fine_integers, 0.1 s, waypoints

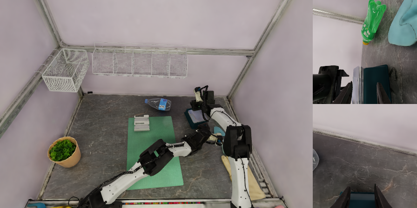R 648 -164 90, 73 26 -63, 35 -94 1, 37. L 475 -229 68, 86 -44 -24, -30 -8 -95, 35. Camera -95 85 881, 66 1 -75, 7 -100 6
64773,-16439,9004,-26698,-4812,-12750,3704,47475,-22928,6769,-12955,16890,-15054,3524

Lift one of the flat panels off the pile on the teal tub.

67002,-15120,7813,-26102,-4684,-13590,3619,48761,-22248,6682,-13216,16678,-14912,3419
